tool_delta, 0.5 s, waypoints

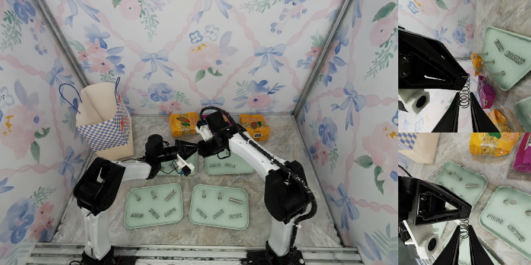R -13 715 493, -49 83 26, 81 32 50, 16. L -37 723 522, 94 11 32, -12 99 2, 18. Camera 878, -3 76 64, 100 3 0

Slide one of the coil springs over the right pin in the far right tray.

R500500500500499500517 L500501500500500500482
